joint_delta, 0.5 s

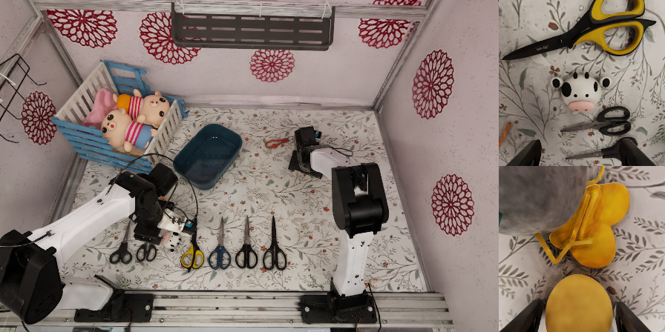R joints 10 119 76 -24 13 27, 461 -263 19, 42 -16 -89, -34 -94 1, 68. L joints -29 81 55 -64 1 74, 196 194 93, -1 -2 -100, -97 24 1, 67. Camera -107 -39 918, 53 -2 -85, 0 -100 2

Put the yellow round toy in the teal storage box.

R500500500500500500488 L500500500500500500501
